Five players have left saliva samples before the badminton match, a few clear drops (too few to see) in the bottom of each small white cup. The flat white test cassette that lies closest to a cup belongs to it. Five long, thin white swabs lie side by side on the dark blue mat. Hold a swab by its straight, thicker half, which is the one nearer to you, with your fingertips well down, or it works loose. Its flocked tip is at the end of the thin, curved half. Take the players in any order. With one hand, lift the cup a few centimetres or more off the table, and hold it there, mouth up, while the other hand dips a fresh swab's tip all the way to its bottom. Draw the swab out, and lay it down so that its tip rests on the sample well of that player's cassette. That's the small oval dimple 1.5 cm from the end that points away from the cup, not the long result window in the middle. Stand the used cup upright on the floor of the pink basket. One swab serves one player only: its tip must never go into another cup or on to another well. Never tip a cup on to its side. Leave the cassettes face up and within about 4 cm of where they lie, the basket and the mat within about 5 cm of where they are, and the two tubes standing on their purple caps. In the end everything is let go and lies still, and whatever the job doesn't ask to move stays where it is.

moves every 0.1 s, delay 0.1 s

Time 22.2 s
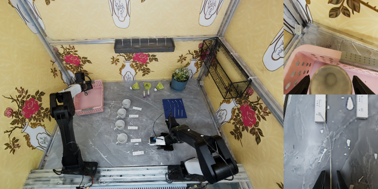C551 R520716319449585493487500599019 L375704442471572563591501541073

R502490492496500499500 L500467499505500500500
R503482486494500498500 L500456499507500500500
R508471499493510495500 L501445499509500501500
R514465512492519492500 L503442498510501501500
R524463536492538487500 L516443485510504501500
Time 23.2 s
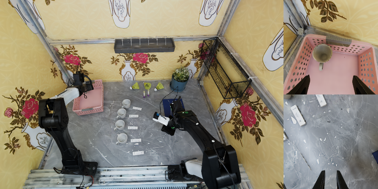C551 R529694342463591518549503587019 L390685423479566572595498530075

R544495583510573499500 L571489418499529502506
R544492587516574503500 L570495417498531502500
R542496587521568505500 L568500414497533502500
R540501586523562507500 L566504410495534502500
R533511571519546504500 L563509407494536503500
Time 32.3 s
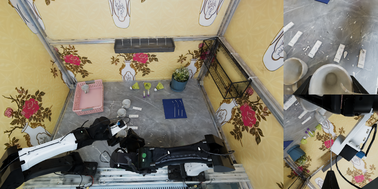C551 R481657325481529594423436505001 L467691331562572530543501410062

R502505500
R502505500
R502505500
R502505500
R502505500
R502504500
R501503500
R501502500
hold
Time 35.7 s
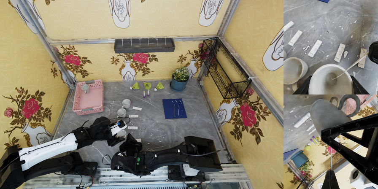C551 R478677326482530594422437505001 L467691331562573530543501410062

R499502501
L501498500
L502498500
L502498500
L502498500
R506495500500499496500 L501498500
R511489499500499493500 L501498500
R516473499500499493500 L501498500
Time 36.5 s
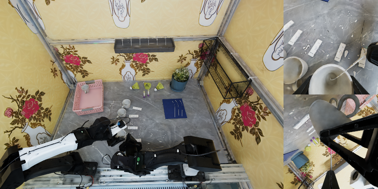C551 R477677327482530594423437505001 L466692331561573530543501410062

R521458500500500493500 L501498500
R521443500501500497500 L501498501
R521437500501500500500
R527451497500499501500 L497498500499500501500
R534466495499498500500 L494498499498500503500
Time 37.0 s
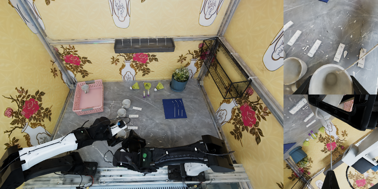C551 R483663326482531593422438505001 L467692331562573530543501410062

R545492490487495497500 L485489513497494503500
R553511485475493494500 L477478528498489502500
R544524485459496501500 L466467552500481501500
R532531486448502508500 L459463565500477500500
R516539490442510518500 L454465574500476500500
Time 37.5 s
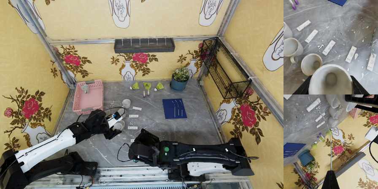C551 R499660325478552583424438519001 L459684343556573539557501418062

R505543490440516527500 L453469577501477500500
R502554493441522533500 L454479576501480500500
R499560496442526537500 L454486575501483500500
R501563500445530542500 L454494575500485500500
R498557505449533547500 L454496577501487500500
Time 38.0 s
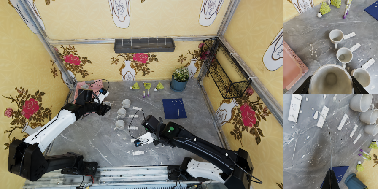C551 R509683330477589539461455580001 L438674376539573557582501443062

R500548508460532545500 L455499579503490500500
R502541511471528540500 L455502580504492499500
R500530506482518527500 L455510578503494499500
R499523501490510515500 L455516577501495499500
R493508500496502509500 L456518574501496500500
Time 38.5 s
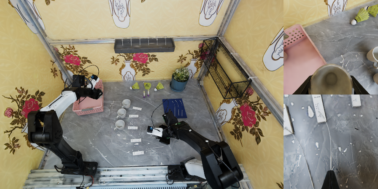C551 R519709331455589511516496599001 L417678408528573562591500459062

R493501498498500506500 L457518572501497500500
R493496499500499505500 L466515556501498500500
R494495499500499504500 L474512543501499499500
R495495498499499504500 L487509520
R495495498499499504500 L495506508
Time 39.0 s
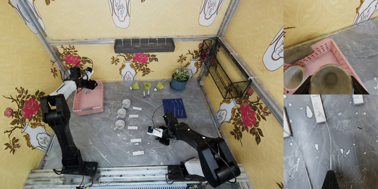C551 R518712331452587509517499598001 L401684434523572566594502466062

R495495498499499504500 L500505500
R495495498499499503500 L500505499
R496496498 L499505499
R497496499 L499505499
R498497500 L499505499
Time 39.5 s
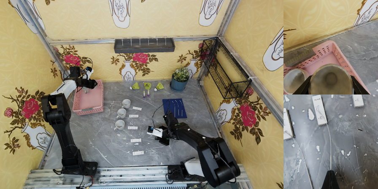C551 R517711330450586508517500599001 L401685435524571566593501465062

R499497500 L499505499
R499498500 L499503499
R500498501
R500498501
R500498502
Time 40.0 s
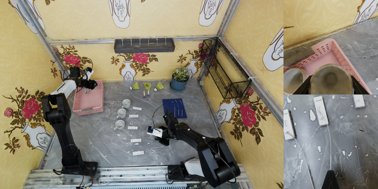C551 R517711330449586508517501599001 L401686435525573564593500464062

R500498502
R500498502
hold
hold
hold
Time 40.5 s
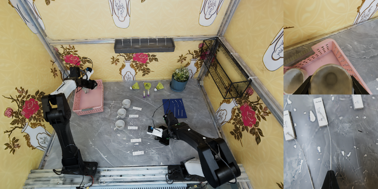C551 R517711330449586508517501599001 L401686435525572564593500464062

hold
R500503503502499499500 L499501503503500501500
R500504505502499498500 L498503506504500501500
R499507506503499498500 L498513506505500501500
R498511507503499498500 L498524504504500501500
R499514505502499498500 L498536501
R500516502501499497500 L499540500500500500500
R502516499500499497500 L499537500
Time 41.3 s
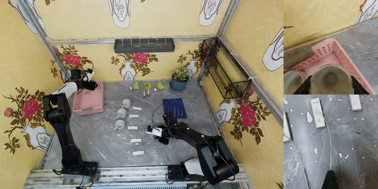C551 R516712332449585509517499599001 L400691436524570567593502464062

R503516496499499497500 L500534499500500500500
R504515494499499497500 L501526498500500500500
R504514494498499497500 L501521498499500500500
R503512494499499497500 L501515497
R503511495499499497500 L501512497
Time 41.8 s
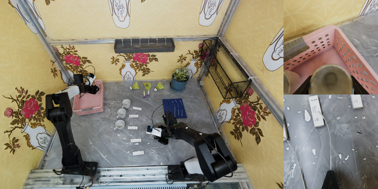C551 R516714332449586509516499599001 L400701436524572565593501464062

R503510495 L501511497
R503510495 L501510496
R503510495 L501510496
R503509496 L501511496
R502506497 L501510496
